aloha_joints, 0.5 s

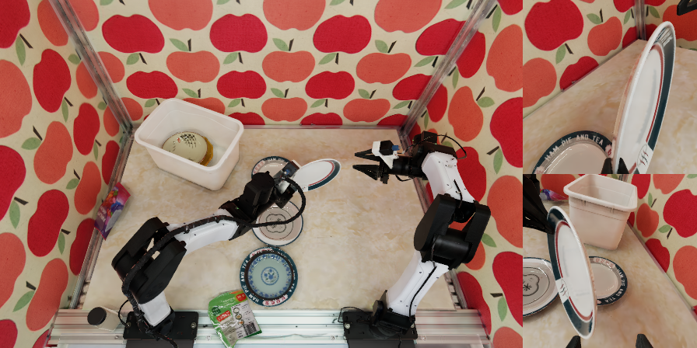R joints -17 113 93 -63 -74 -96, 420 -263 225, 32 91 -27, 94 -26 22, 39. L joints -45 102 60 24 -4 11, 381 -59 195, 72 -62 -30, -69 -70 -19, 4. Camera -86 37 946, 54 -1 -84, 0 -100 1
[-0.777, 1.775, 1.045, 0.425, -0.066, 0.184, 0.04, -0.293, 1.971, 1.617, -1.094, -1.297, -1.674, 0.41]

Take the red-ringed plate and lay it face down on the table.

[-0.852, 1.796, 1.041, 0.554, -0.153, 0.365, 0.00, -0.448, 1.894, 1.598, -1.255, -1.250, -1.698, 0.42]
